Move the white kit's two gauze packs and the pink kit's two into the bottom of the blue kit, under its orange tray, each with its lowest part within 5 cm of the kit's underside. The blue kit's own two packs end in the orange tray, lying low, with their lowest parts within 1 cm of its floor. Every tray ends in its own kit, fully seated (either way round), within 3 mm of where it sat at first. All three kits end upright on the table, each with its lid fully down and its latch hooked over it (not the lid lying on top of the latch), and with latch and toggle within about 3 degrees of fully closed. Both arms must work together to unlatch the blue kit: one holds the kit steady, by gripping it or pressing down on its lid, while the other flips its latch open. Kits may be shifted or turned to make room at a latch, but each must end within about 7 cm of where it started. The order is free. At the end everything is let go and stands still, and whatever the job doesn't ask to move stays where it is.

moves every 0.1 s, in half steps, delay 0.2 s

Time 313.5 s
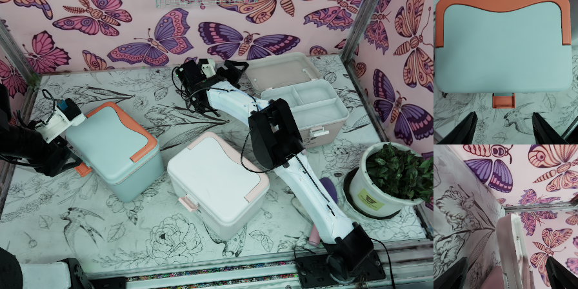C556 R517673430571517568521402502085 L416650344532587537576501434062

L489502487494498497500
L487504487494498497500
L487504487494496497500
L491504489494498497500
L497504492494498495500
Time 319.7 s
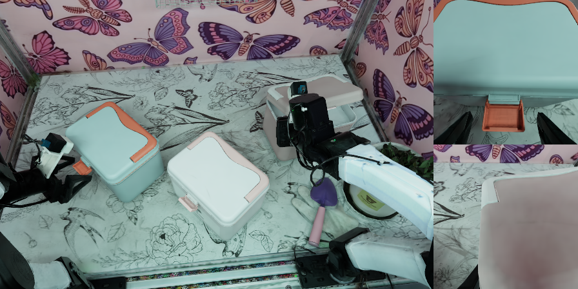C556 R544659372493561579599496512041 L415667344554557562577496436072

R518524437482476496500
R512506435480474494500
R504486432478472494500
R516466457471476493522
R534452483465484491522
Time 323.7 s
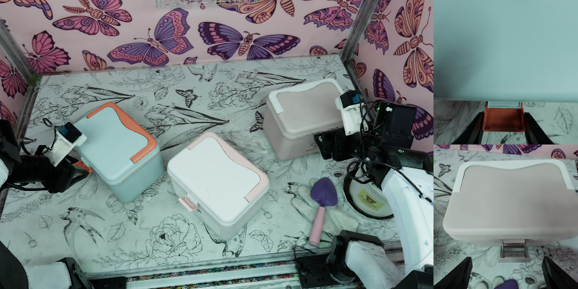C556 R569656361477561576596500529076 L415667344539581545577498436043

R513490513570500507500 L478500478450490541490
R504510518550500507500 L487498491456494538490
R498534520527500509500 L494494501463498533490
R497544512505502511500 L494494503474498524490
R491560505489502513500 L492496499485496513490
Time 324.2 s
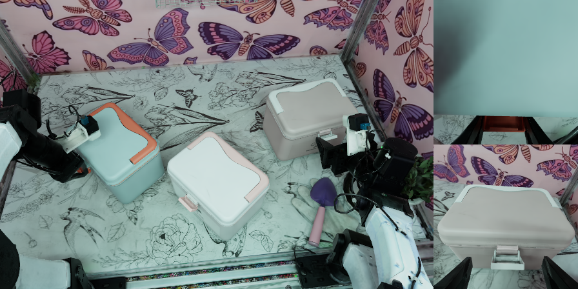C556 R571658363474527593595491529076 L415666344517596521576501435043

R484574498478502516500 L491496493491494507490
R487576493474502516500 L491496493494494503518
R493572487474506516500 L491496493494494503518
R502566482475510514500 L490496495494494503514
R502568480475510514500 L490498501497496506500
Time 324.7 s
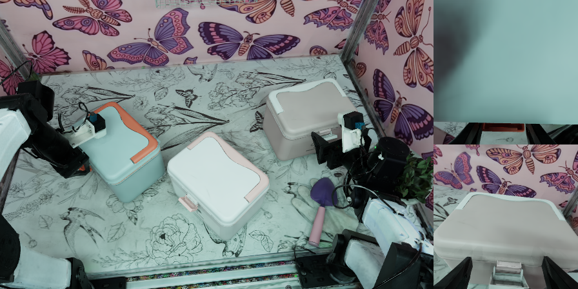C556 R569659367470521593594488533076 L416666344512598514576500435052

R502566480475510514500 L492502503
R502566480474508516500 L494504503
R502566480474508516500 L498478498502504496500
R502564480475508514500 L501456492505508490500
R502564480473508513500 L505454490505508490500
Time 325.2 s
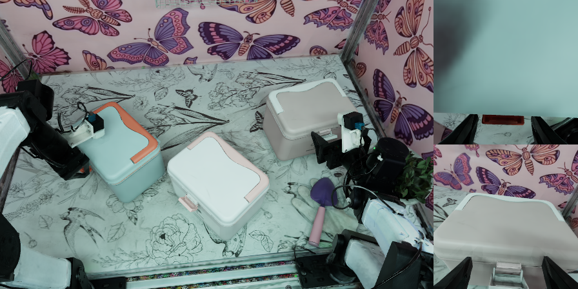C556 R569659367470520593594488532076 L415665344510599512577500437059

R502566480473508513500 L505452490514508483500
R502566480473508513500 L507454489518506478500
R502566480473508513500 L507456493522506478500
R502566480473508513500 L508454497526506476500
R502566480473508513500 L512458499528508477500
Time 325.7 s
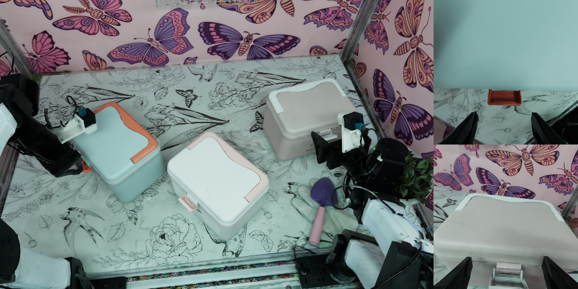C556 R569659367470520594594488532076 L413659343515598516577498436059

R502566480473508513500 L512462499528508477500
R502566480473508513500 L510468499524508480500
R502566480473508513500 L508476497522506482500
R502566480473508513500 L507482495518504484500
R502566480473508513500 L503482492517502486500
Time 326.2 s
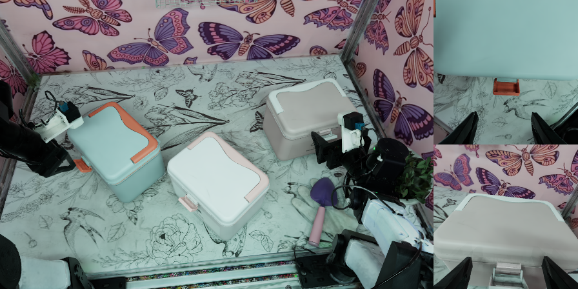C556 R569659367471520594594488532076 L412652342524593528577498437059

R502566480473508513500 L507486495515502489500
R502566480473508513500 L511490495513504491500
R502566480473508513500 L514494497511506493500
R502566480473508513500 L512496497509506493500
R502566480473508513500 L510496499507504495500
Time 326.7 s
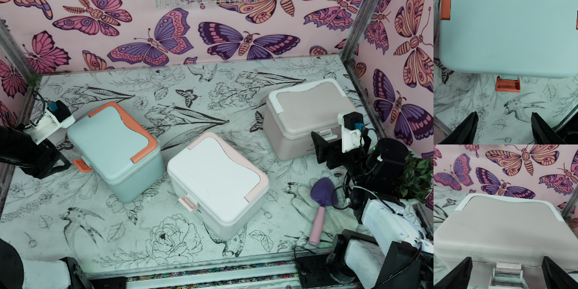C556 R569659367471520594594488532076 L410650342528590533579498438059

R502566480473508513500 L510496497507504495500
R502566480473508513500 L508496499507504495500
R502566480473508513500 L506496499504504496500
R502566480473508513500 L502498502
R502566480473508513500
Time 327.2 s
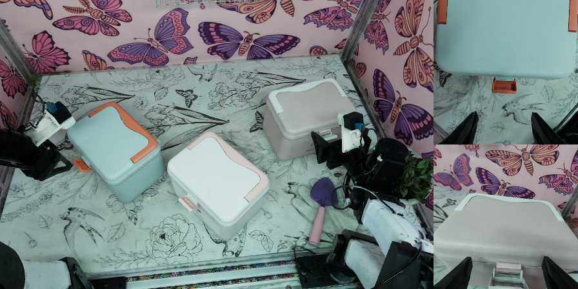C556 R569659367471520594594488532076 L412650341531589534578498437059

R502566480473508513500
R502566480473508513500
R502566480473508513500
R505562470457508510486 L503502510513502491517
R506558462441510508486 L506502517528506483517
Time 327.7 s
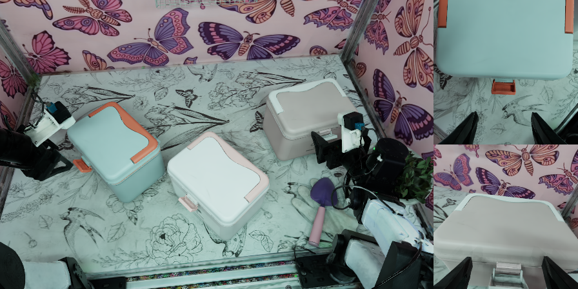C556 R569659367471520594594488532076 L412650341532588535577498436059

R510546457428512501492 L506506517539508474509
R515532453424512495500 L508504519547510470500
R516524459427510487500 L508504521551512469500
R513520465433506482500 L508504521553512467500
R509526473438502478500 L504502522553510469500
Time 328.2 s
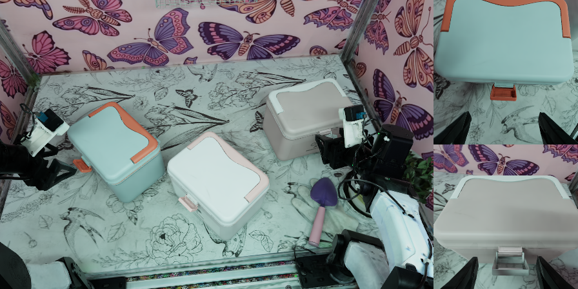C556 R570660363474546585596499529063 L412653341544577546576496436076

R510526479442500476500 L500502522555510469500
R511514491452500477500 L496520524547504472500
R512502501462500478500 L492534521537500473500
R510492505478498482500 L494528520526500480500
R507494513487498485500 L500520520517502488500
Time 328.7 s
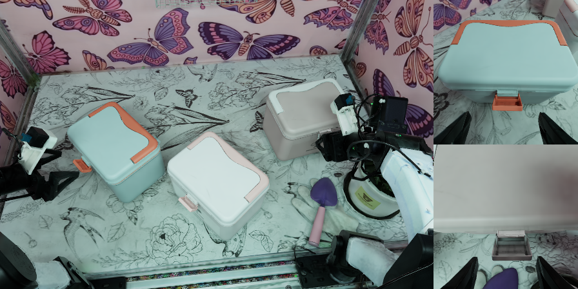C556 R570663361480578559596503528063 L411659342557552563575497434076

R504496518493498487500 L506518519511502493500
R504492526497496488500 L513524513505502492500
R503486530501496490500 L515524509501500492500
R504488524505498492500 L515518509499502492500
R502494518507498495500 L517510510499502494500
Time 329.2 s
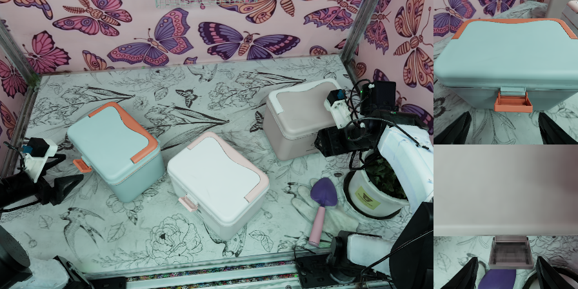C556 R570665363484587547596502529063 L411665344560543568576498434076

R501498514507498495500 L517506508499502494500
R501504514506498497500 L520508506497502494500
R499508512504496496500 L520506504497504494500
R499508512504498496500 L516504504499502494500
R501502512506498497500 L512502503
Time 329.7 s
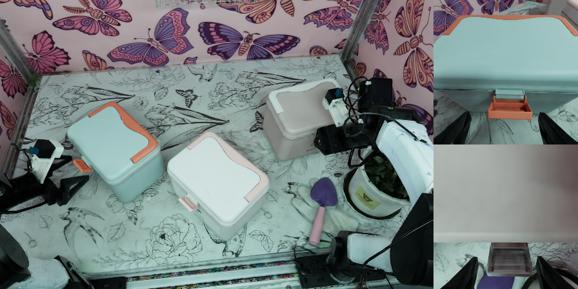C556 R570666364485588546595501530063 L413667345561543567575497434076

R501496514508498497500 L510502501
R503494514508498497500 L508498503
R503494514508498497500 L510498501
R501496514508498497500 L510498501
R501496512508498497500 L508498501
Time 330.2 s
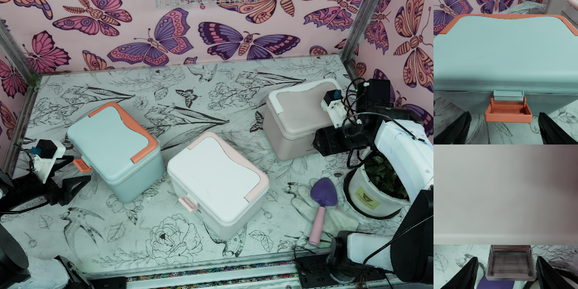C556 R570667364485588545595501530063 L414668345561542567575496434076

R501498508504498496500 L504498500
R502496504
R500496502
hold
hold
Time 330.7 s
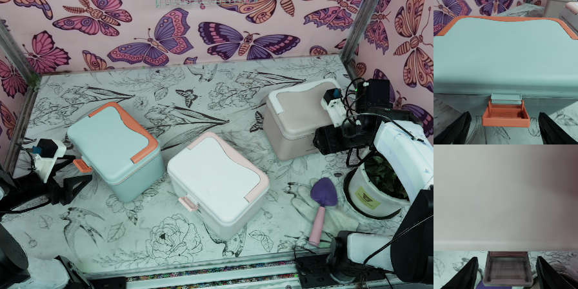C556 R570667365486587547595499530063 L415667345562541566574495433076

hold
hold
hold
R500498500502500500468 L500500500500502502460
R500498500502500500468 L500500500500502502460
R500498500502500500483 L500500500500500502473
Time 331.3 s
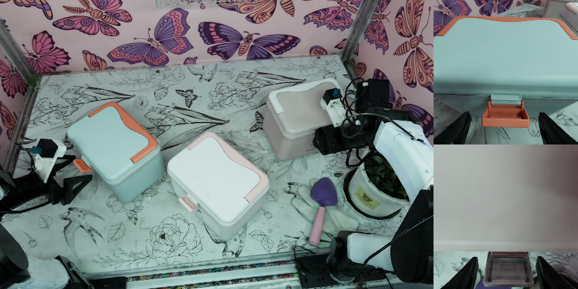C556 R570667365486587547595499531055 L415667345562541566574495433067

R500498500502500502489 L498500502500500502488
R500498500502500502489 L498500502500500502488
R500498500502500502489 L498500502500500502488
R481498510502506502490 L495506485487504511490
R462498520502510502490 L493510469472508519490
R443498529502510500490 L486508458463512529490
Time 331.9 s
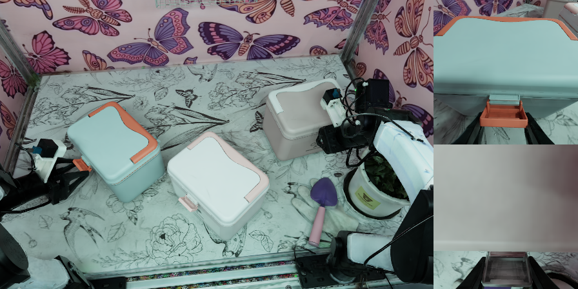C556 R570667365486587547595498531043 L415667345563542566574494433043

R432498534502506502490 L480506452457512534490
R434496538502506500490 L481504450456514538490
R436494538502508500490 L481502448456516538490
R434494538504508500490 L485500444458518540490
R434494538504508500490 L489498443460518540490
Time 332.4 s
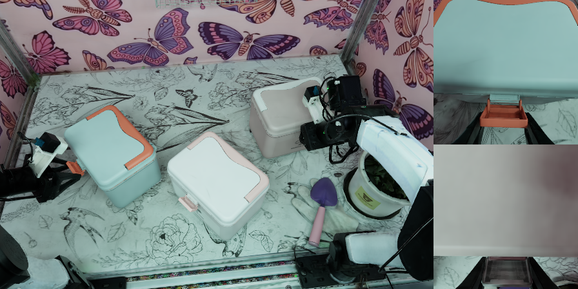C556 R558667368487587547595498531043 L412666341556563553571496430043

R432494538504504502490 L494496441460518540490
R428494537504500500490 L496494439460518542490
R451494529 L497492443462516545490
R472492523 L499490446464514545490
R492494517504504500519 L501492450463510547490
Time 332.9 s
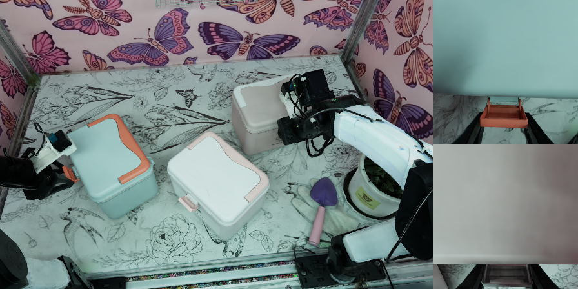C556 R544668372486588546595498532043 L410664336543584533563499422043

R496494516502504500519 L500492454465506549490
R496494516502504500514 L500494456467504551490
R497496514 L496492457467502551490
R499500508 L492492461469500551490
R500502504 L489492465471498553490
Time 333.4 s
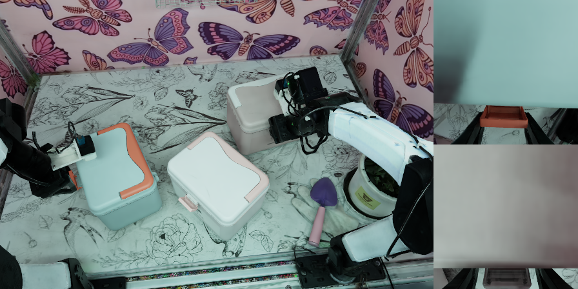C556 R542667374485587547594498533060 L414663331520597514553501415043

R498490516518504506510 L485496468471496553490
R494480526533502511510 L480498476471494555490
R494474526547502517505 L485502489475496550490
R494466522556500519500 L494506499478500544490
R494460520562500520500 L498516500485500529490
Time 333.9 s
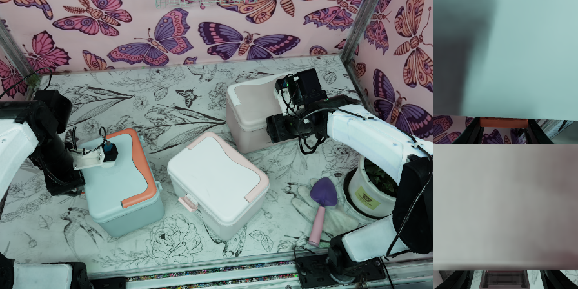C556 R542668375485584552595498531070 L417663329492600500547504412043

R494456520564500520500 L500526500491500513490
R494456518564500520500 L500536496494500497490
R494454516566500520500 L506546497497504488490
R497452512566500520500 L507546495502504474490
R500500500500500500500 L500500500500500500490
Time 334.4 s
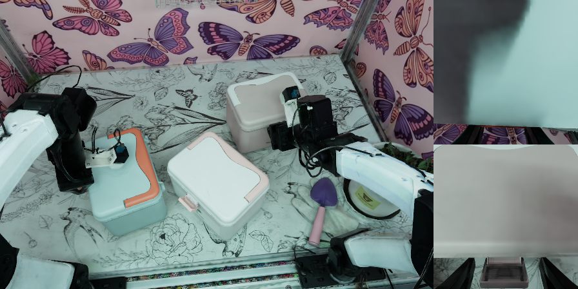C556 R542667375477562575595498530070 L419663330482598496545505411043

R500500500500500500500 L500500500
L498494500497498508490
R503510490 L492496497497498506490
R503512490 L490496497497496506490
R503508492 L490496497497496506490
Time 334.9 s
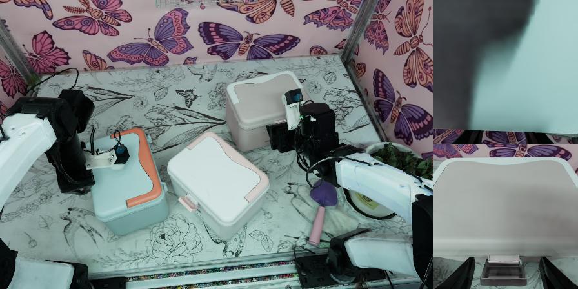C556 R541666376476554581595499530070 L420664330486599498543504410043

R503508492 L490496497497496506490
R503508490 L490496497497496506490
R503506492 L490498497
R500478500514498503500 L492500497
R499450510526498506500 L492500495
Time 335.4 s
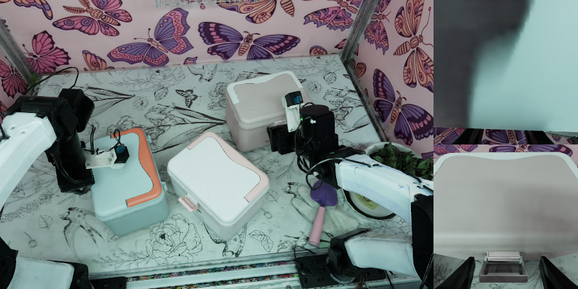C556 R541667375476554580595499530070 L420664330486599497544504410043

R499450508539498512500 L494500495
R500458504547498515500 L496500496
R502486496535498509500
R502492498526498506500
R500488504520498504500
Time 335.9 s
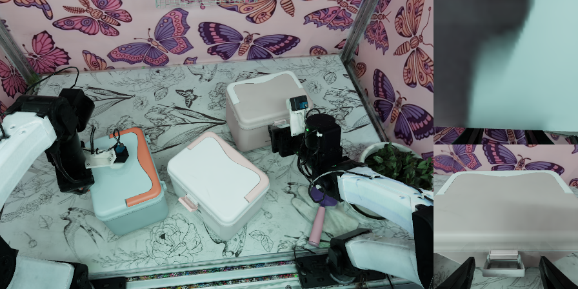C556 R542665374473541587596499530070 L419664330485599497545504411043

R500498504514498501500
R500508500508498499500
R500512498504498496500
R502512498
R502514498
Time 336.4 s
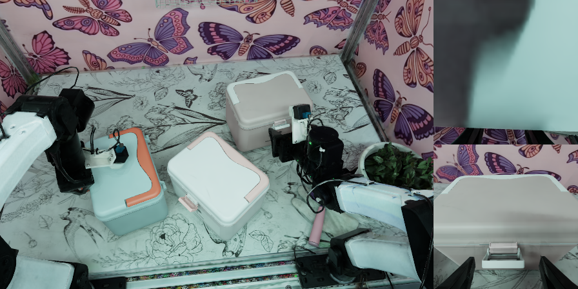C556 R542666373472532591596500529070 L419664330484599497545504411043

R502516498
R500512498
R500506500
hold
R500504502
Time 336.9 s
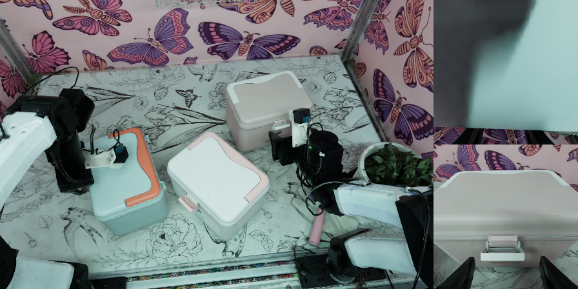C556 R542668373472531591596500530070 L419664330484599497545504411043

R500506500
R500506500
R500504500
hold
hold
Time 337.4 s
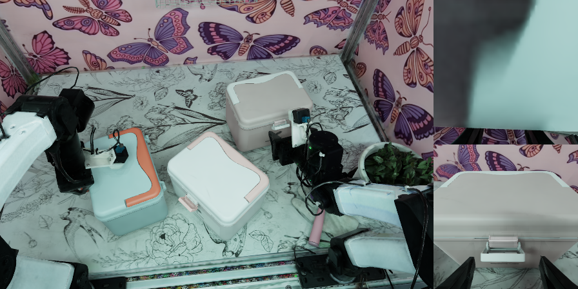C556 R542668373472531591595498530070 L419664330484599497545504411043

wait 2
R496502502 L489500505496502502490
R491504505 L477498510494502503490
R492502503 L470496519492500503490
R494496503 L466498523492496503490
R498488504504502502461 L472500515494496503490
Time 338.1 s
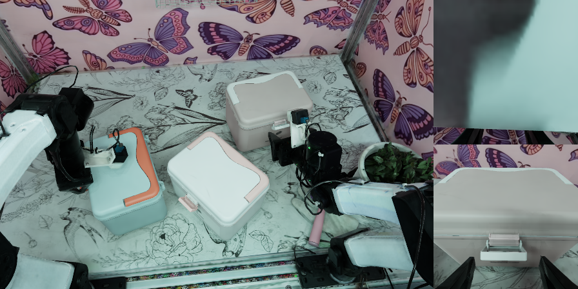C556 R542670373472533590595498531070 L418664331484599496544503410043

R498488504504502502461 L481500506496496504490
R498490504504502502479 L488502499
R500490504 L490502497
R500492504 L490502497
R500494504 L490502499
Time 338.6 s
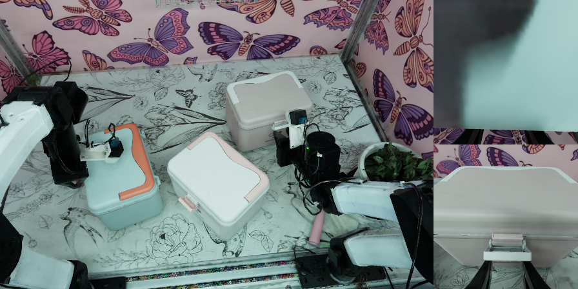C556 R541670373471532590595497531031 L415663334483598494544502410043

R502502496486502497500 L492506501498496500490
R505510488473502491500 L494510503500498496490
R506508480459502488500 L500516504503498494490
R508508475449500485500 L507520507505500490490
R509516471439500482500 L514524505506502484490
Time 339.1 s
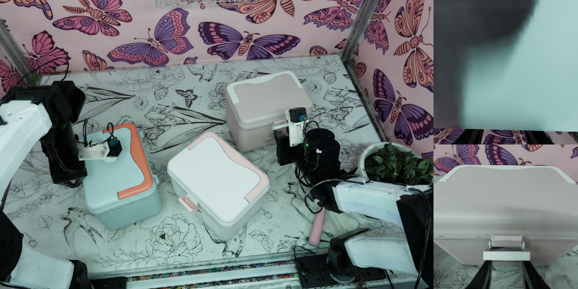C556 R542668373473537589595497530031 L414663334483598494544502410043

R511526467432500479500 L518530504508502481490
R514532461430500479500 L520530504508502475490
R514532457428500479500 L526528506509504471490
R514530457429500481500 L527526509512504463490
R514528459431500481500 L529524509514506459490
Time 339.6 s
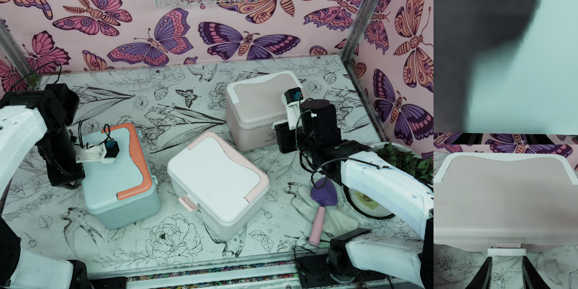C556 R541663373478561576595496531031 L413665334488599497544503410043

R514526459431500481500 L529520507516506455490
R512522459433500484500 L527516507517506453490
R512520459433502484500 L528512505517506453490
R514518457433502484500 L528508503517504451490
R514518457433502484500 L520506500516500457490
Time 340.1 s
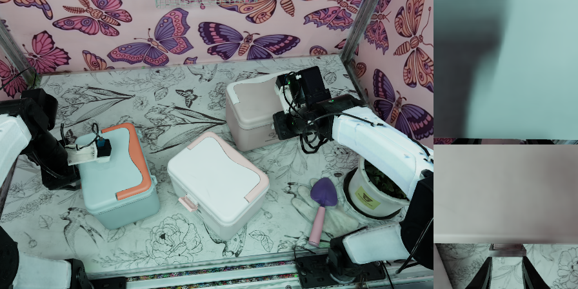C556 R541661374486584552595495532031 L414667335508600504544501410043

R514516455433502484500 L514504497514496463490
R517516453433502484500 L512504497509496473490
R519514452433504484500 L514504497506498482490
R510514475443504489500 L516504498503498488490
R502514498453504491500 L518502498503498490490
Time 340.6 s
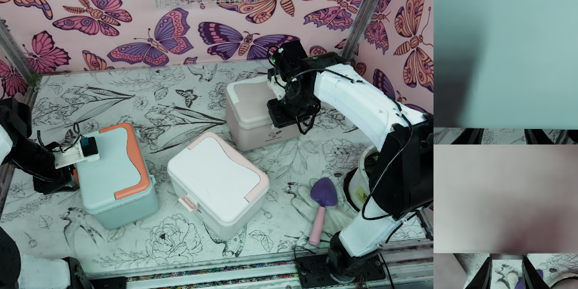C556 R540660375496597524594495534031 L413667335526596512545499411043

R502524502468504497500 L518502498503498490490
R502534496480504500500 L518502498503498490490
R502542496496504504500 L516502498501500490490
R499548508505504507500 L514502499501500490490
R499548508503504506500 L512500497499500492490
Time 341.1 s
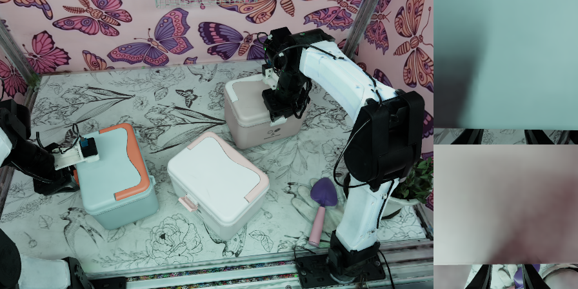C556 R539660379500599511594497534031 L414667334527595513545500411043

R499548508513504509500 L510500497
R499548506523502512500 L510500497
R502546502533502515500 L508500497
R500542504535502515500 L506500497
R499538506535502515500 L506502497
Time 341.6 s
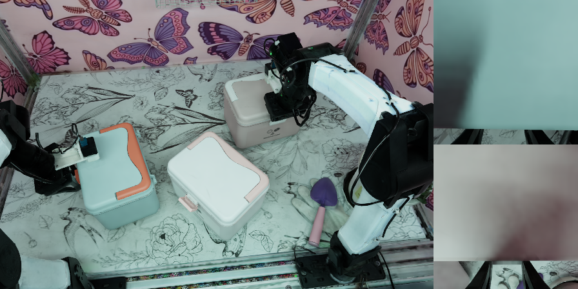C556 R539660379493596527594497533031 L415667335530594514546499411043

R499534508537502516500 L506502497
R504536500525502510500 L504502496
R507540491512502505500 L502502496
R509542485502502502500 L500502496
R512544477
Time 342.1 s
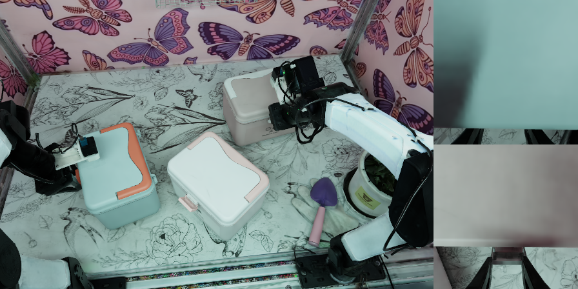C556 R539661379484583554595498532031 L415667335530594515546499411043

R515546467492500499500
R518548464490500497500
R518548464486500497500
R515544467484500496500
R513538473484500496500
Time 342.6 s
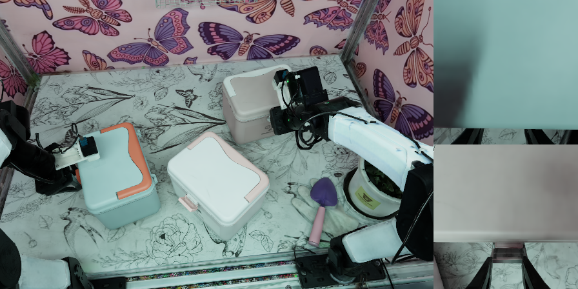C556 R539663379482578560595498531031 L415667335531594515546499411043

R510530477486500497500
R510524481488500497500
R510524481488500497500
R508520483490500497500
R503514486492500499500
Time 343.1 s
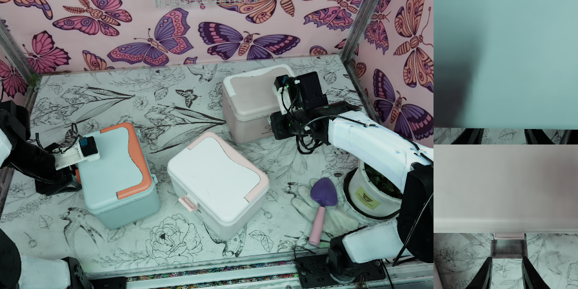C556 R540665377483579558595498531031 L415667335531594515546499411043

R503508494
hold
hold
hold
hold
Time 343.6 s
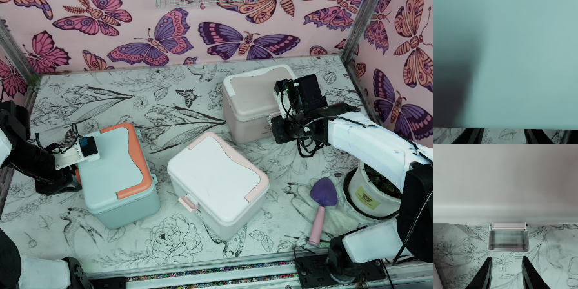C556 R541668375484582555595497531031 L415667335531594515546499411043

hold
R498498500500500500536 L500500496498500502515
R498498500500500500536 L500500496498500502515
R498498502500500500519 L498500500500500502511
L493494513510500505500
L490492519511500507500
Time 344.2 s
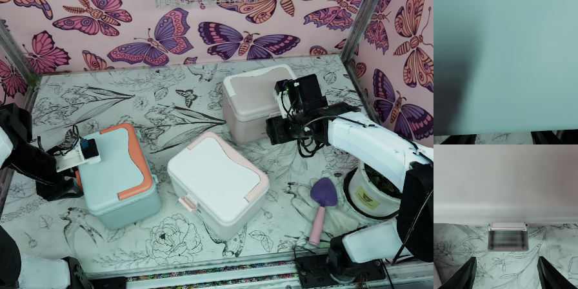C556 R541668375484582555595498531066 L416668332533594509546493411056

L490492519511500507500
R495486514518500506500 L473492505508496505500
R491476527533500511500 L459492492504492502500
R489468533549500517500 L465482493500482500500
R488452539558500520500 L476472496494476497500
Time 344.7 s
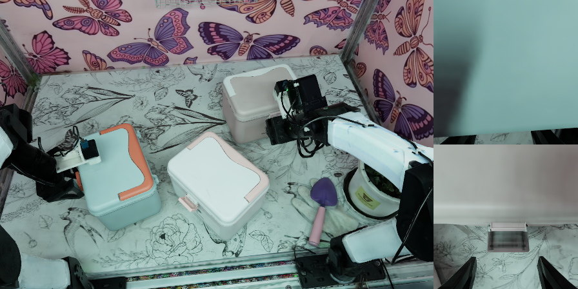C556 R541669375483581556595498531066 L416668332533594509547492412056

R486446541564500520500 L490458503490468495500
R488446541566498520500 L491450509488460495500
R491470533553500515500 L491450511487452493500
R493486529539500510500 L493454511485448489500
R493478527529500507500 L495462512483444488500
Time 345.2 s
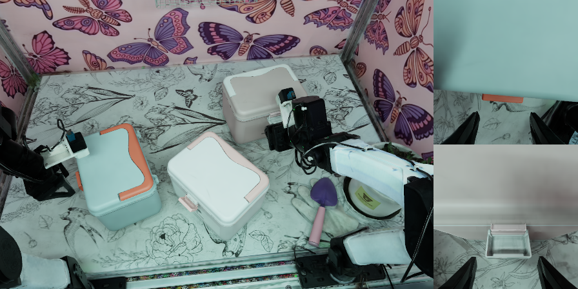C556 R540671377477564573595499531066 L412663331533594510560487421056

R496476524522500504500 L497468512483444486500
R496474516518498502500 L499474512483444486532
R499478512514498501500 L499478514483442486532
R499484508510498499500 L498484516483442488518
R501488506510500499500 L500486518485442489500
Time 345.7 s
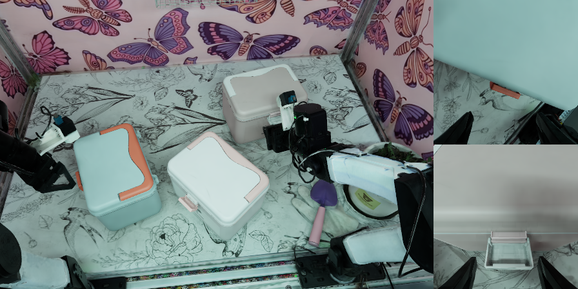C556 R539671379475555580595499531066 L413657332536593510580475446079

R501490506508500499500 L500488518485444489500
R502492504 L500490520485444489500
R502494502 L502490520485444489500
R502496502 L502492522485444489500
L502494522485444489500
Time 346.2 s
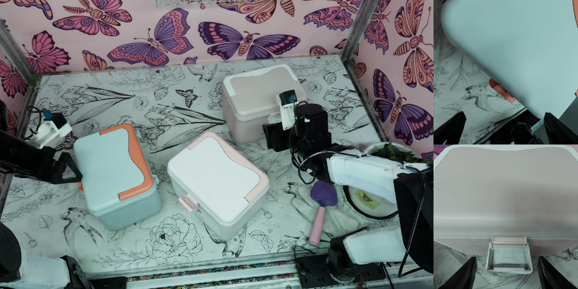C556 R539670380474552581595498532066 L414655333539592511591464478088

L502496522485444489500
L502498524487444489500
L502500524487444489500
L503504528489446491500
L503506530493448493500
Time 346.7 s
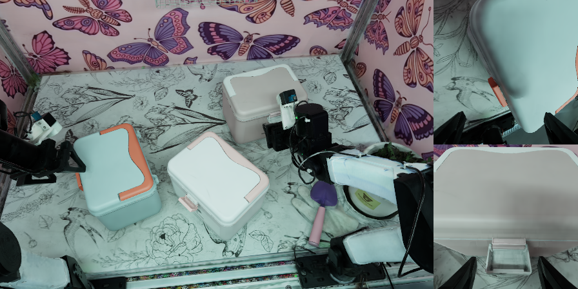C556 R539669380474551582595498532066 L415655335541590513589457514088

L507514531494456495500
L511520529498462496500
L521518528502478498500
L529516531506490501500
L523508532510496503500
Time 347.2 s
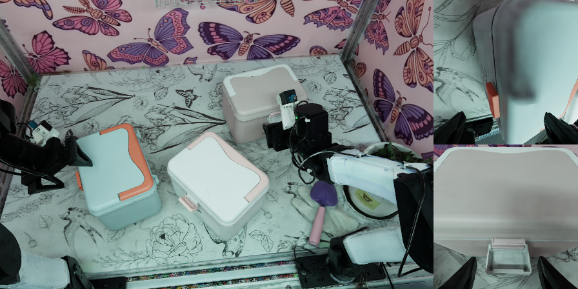C556 R539669380474551582595498532066 L418659337543589514579456542088

L511508529512498503500
L500506524514496505500
L496508522514498505500
L496512520510498505500
L496516518508500505500
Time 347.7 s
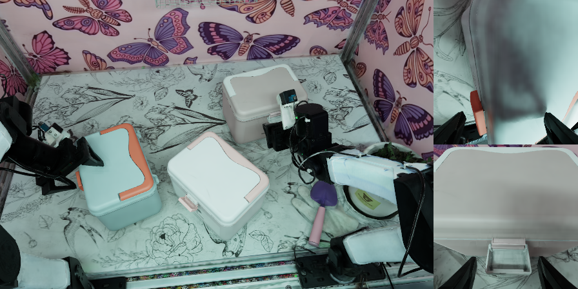C556 R539669380474551582595498532066 L422662338544589515577455544088

L496514516506500505482
L495514514505500507482
L489514511503500510490
L483516508503500512495
L483516508501500512500
